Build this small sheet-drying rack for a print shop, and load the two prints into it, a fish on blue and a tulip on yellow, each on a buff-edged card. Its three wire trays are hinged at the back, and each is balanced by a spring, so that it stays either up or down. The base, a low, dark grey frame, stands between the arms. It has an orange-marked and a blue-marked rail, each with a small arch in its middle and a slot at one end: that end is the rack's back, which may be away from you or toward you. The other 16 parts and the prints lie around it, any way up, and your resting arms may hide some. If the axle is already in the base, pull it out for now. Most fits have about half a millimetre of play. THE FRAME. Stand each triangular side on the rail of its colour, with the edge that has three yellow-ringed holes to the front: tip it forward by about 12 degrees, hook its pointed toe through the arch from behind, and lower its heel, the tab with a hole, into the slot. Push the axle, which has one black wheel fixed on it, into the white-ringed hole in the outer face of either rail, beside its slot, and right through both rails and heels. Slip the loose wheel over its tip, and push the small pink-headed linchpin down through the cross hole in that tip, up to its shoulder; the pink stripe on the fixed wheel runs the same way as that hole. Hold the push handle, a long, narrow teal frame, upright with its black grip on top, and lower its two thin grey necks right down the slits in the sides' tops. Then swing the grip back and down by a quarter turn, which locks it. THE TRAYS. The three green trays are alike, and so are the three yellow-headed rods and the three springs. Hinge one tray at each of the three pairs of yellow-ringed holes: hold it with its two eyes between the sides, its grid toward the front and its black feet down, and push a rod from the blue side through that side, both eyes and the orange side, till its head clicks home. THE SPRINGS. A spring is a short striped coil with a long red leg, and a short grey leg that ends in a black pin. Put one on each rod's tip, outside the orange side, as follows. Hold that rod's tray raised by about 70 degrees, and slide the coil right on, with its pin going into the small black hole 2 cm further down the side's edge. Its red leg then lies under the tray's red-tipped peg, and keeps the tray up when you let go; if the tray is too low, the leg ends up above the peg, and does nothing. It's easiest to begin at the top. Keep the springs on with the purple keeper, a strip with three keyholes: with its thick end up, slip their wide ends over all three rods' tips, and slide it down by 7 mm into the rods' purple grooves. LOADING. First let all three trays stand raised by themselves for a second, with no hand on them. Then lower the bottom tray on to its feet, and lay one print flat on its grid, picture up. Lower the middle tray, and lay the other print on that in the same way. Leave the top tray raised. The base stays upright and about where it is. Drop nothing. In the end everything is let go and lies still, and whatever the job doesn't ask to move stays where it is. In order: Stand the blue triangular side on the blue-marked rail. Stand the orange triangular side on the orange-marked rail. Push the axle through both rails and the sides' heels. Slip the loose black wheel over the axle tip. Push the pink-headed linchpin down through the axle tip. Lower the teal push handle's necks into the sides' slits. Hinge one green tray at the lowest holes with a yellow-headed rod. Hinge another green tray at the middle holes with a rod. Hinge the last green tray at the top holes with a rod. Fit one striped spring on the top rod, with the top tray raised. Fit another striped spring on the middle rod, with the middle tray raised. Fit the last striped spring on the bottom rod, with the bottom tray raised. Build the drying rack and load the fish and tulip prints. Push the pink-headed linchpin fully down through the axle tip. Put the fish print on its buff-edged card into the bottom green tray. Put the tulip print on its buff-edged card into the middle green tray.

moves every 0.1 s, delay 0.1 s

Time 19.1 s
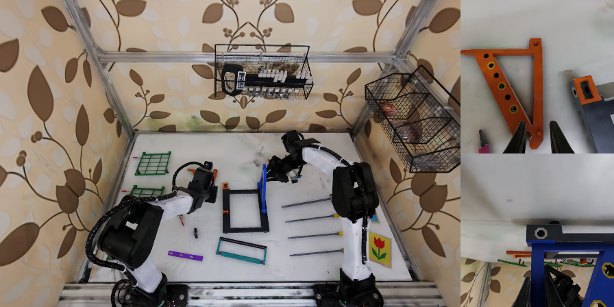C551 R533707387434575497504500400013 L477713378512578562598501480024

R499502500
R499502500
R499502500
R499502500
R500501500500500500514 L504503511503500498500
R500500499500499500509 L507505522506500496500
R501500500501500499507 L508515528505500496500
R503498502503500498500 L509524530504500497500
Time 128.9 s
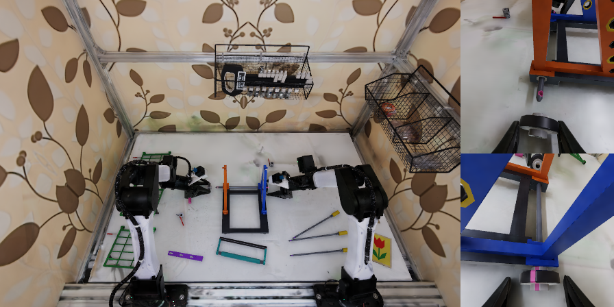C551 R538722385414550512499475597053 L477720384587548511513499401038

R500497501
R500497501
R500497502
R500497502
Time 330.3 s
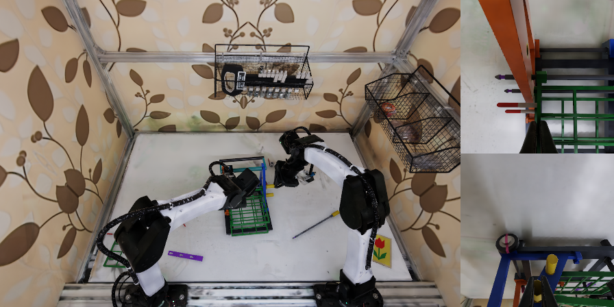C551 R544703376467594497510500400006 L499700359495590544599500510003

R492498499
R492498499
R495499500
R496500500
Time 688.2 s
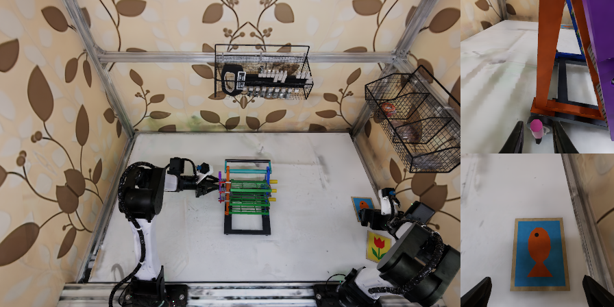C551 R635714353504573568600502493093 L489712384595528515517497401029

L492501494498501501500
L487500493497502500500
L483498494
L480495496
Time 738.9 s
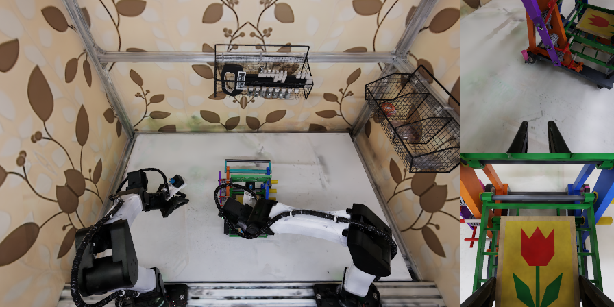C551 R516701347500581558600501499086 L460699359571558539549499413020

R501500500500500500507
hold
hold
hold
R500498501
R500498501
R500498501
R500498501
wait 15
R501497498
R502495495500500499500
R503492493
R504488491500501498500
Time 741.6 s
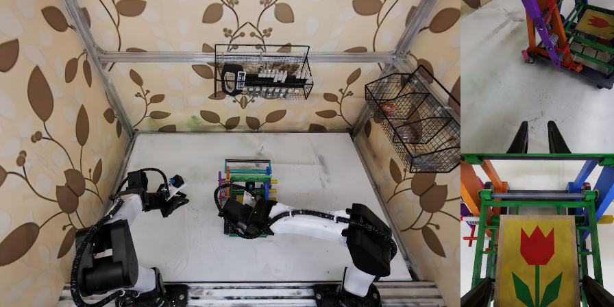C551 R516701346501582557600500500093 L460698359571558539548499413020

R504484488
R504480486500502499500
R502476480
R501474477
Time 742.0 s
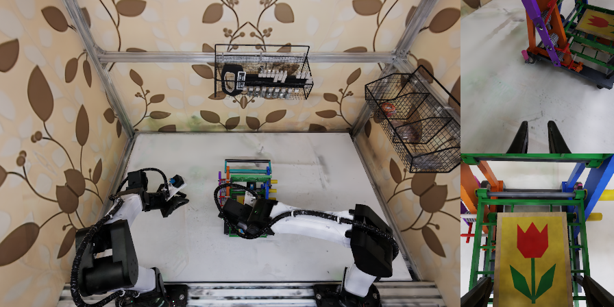C551 R517697344503582557600498498093 L460698359571558539548499413020

R498471475503495501500
R497468475504490503500
R510472483507481504500
R524480491509474503500
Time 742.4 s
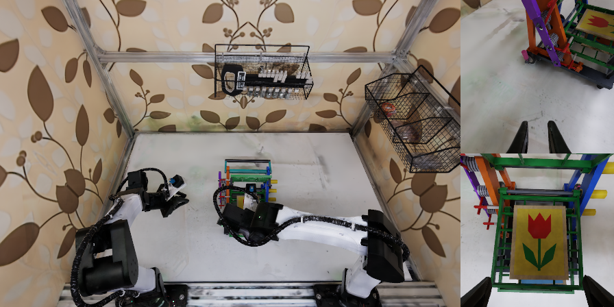C551 R516688337494580559600503507093 L460698359571558539548499413020

R541492492509470500500
R542496493508467500500
R537497490507463502500
R531498486507459503500
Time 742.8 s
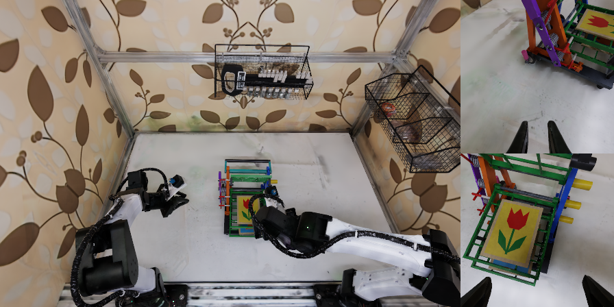C551 R536686335479575562595500532093 L460698359571558539548499413020

R524499489508456506500
R519501491510452507500
R519503498513453507500
R518503501516453508500
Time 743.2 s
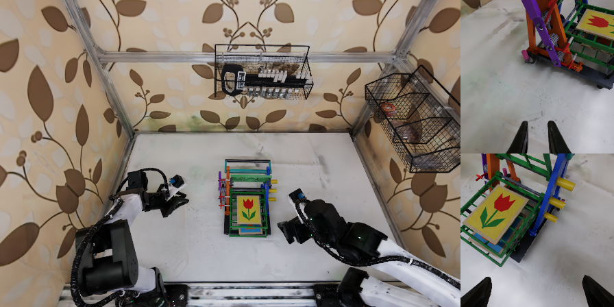C551 R553688337458570558582502557093 L460698359571558539548499413020

R521502505517459508500
R523502508518463508500
R521502509514470508500
R521505509510477507500
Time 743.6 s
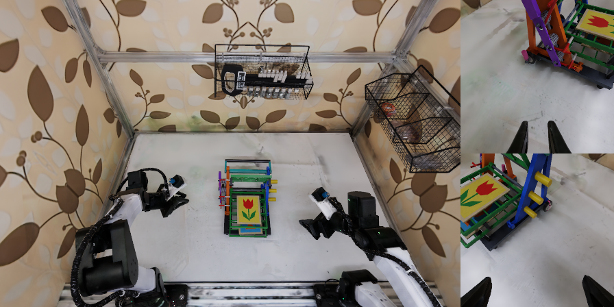C551 R571692344447563556572498570093 L460698359571558539548499413020

R514504507505485507500
R512498508503492507500
R502491506504494506500
R494489503504494506500
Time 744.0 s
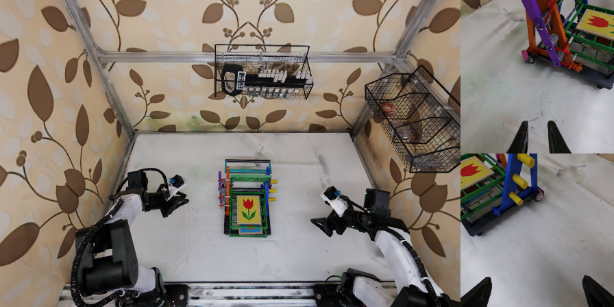C551 R580697347444564553569500572093 L460698359571558539548499413020

R488490499503494506500
R488491498502495507500
R489491498502495507500
R489491498502495507500
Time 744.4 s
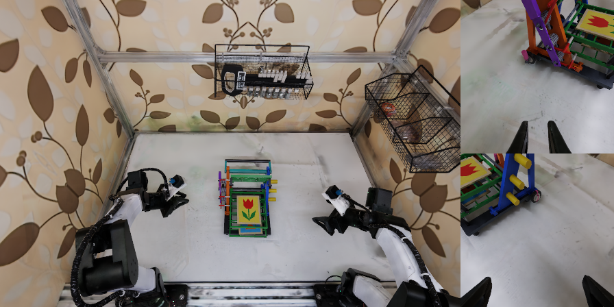C551 R579696347443563553568499573093 L460698359571558539548499413020

R490492499502495506500
R492494499501497505500
R495496499500498503500
R497499499
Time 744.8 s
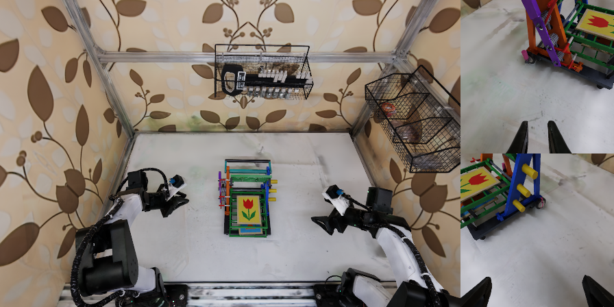C551 R577694347439559552565501576093 L460698359571558539548499413020

hold
hold
hold
L500500500499500500540
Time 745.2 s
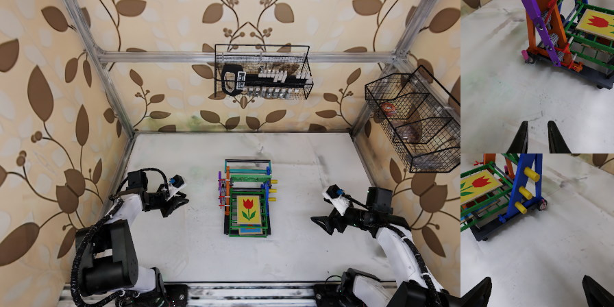C551 R577694347438559552565502576093 L460698359571558539548499413020

L500500500499500499540
L500500500499500500540
L500500499499500500534
L500500499500500500524
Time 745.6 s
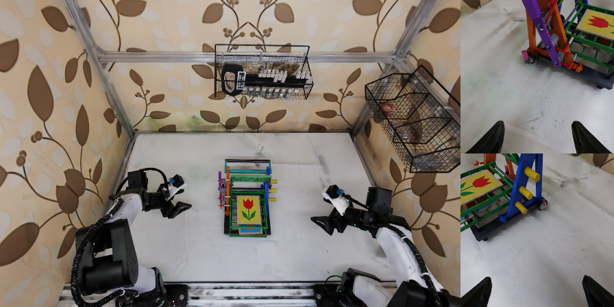C551 R577694347438559552565502576093 L460698359572558539548499413085

L499500499500500500507
hold
hold
hold
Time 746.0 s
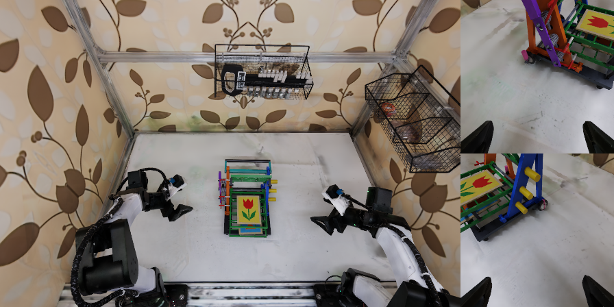C551 R577694347438559552565502576093 L460699359572558539548498413092

hold
hold
hold
hold
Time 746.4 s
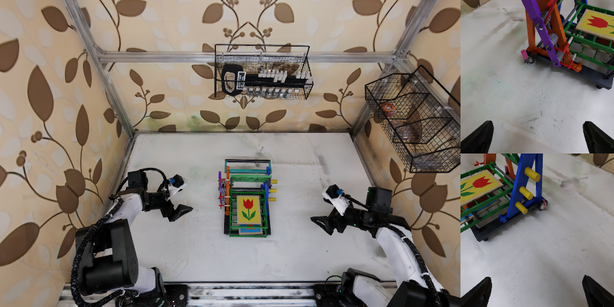C551 R577694347438559552565502576093 L460699359572558539548498413092

hold
hold
hold
hold
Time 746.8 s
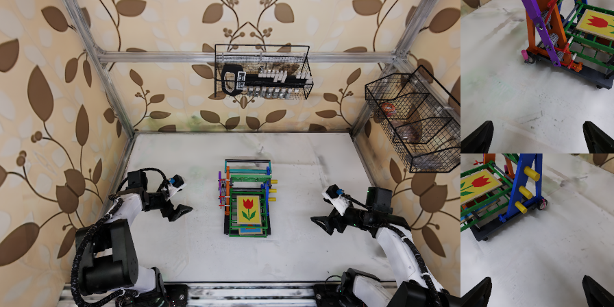C551 R577694347438559552565502576093 L460698359572558539548499412092

hold
hold
hold
hold
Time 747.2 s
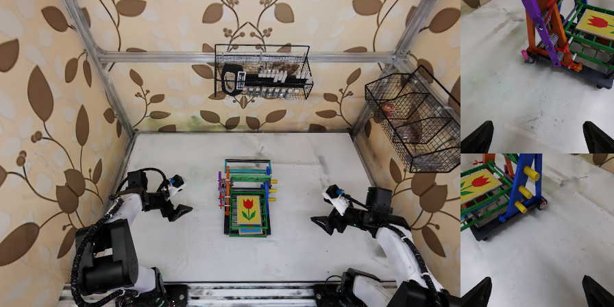C551 R577694347438559552565502576093 L459698359572558539548499412092

done
